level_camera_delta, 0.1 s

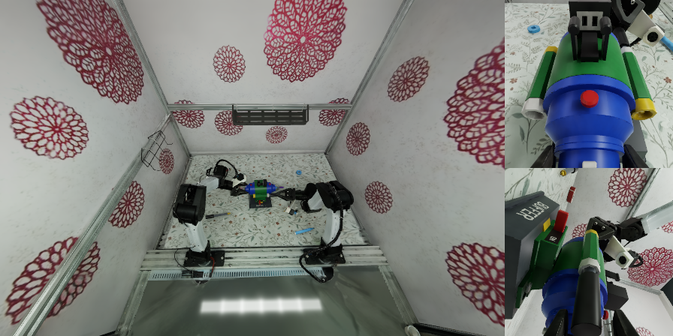R 154 769 448, -100 0 6, -2 -93 -37, 34. L -41 768 486, 90 42 5, 5 0 -100, 51. Camera 878, 0 76 65, 100 0 0

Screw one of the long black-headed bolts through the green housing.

R500504499496500500501 L500500500500500500459
